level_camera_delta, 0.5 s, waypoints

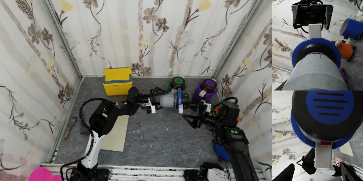R 238 628 382, -78 25 57, 8 95 -30, 81. L 159 683 489, 98 -13 -17, 8 95 -30, 88. Camera 920, -1 77 63, 100 1 0

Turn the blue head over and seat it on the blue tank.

R488517519495504501499 L500501500500500500482
